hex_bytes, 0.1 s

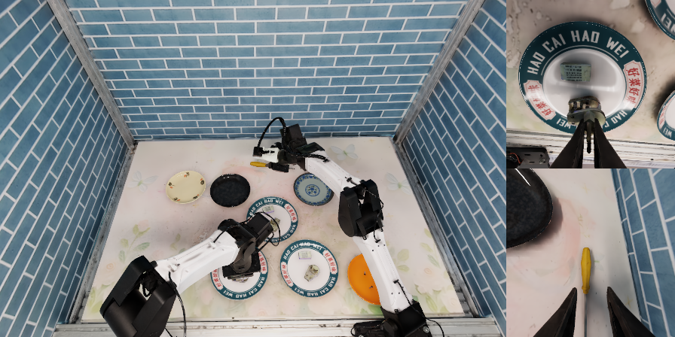R 49 834 692, -52 72 46, 12 -47 87, 38. L -44 841 269, 0 100 1, 99 0 15, 12. Camera 899, -1 79 62, 100 1 0

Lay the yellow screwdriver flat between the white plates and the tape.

7FC7FB806800800800976800800800800800800FFF
